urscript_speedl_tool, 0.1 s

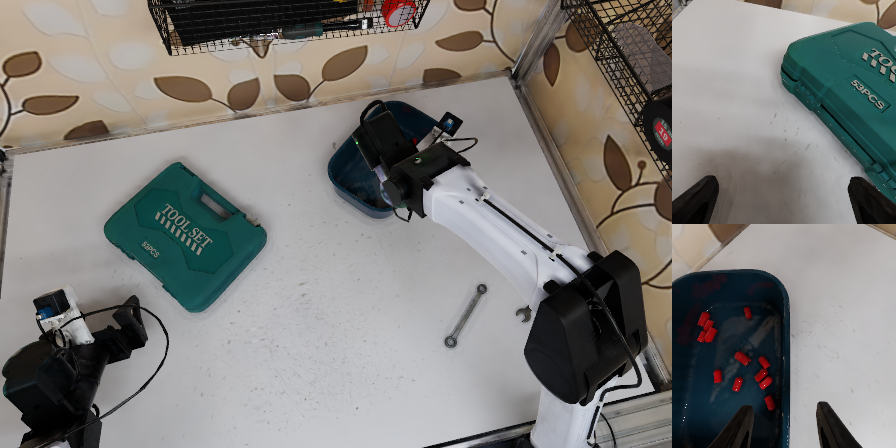R 156 663 381, 32 77 54, 81 7 -59, 46. L -373 721 151, -13 53 84, 96 -16 25, 94. Camera 774, 1 92 40, 100 -1 0

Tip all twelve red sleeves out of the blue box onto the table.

speedl(in_tool([-0.047, 0.003, 0.112, 0.02, 0.01, 0.01]), a=5) # right
rq_move(131) # right
speedl(in_tool([0.000, 0.000, 0.000, 0.00, 0.00, 0.00]), a=5) # left
rq_move(0) # left
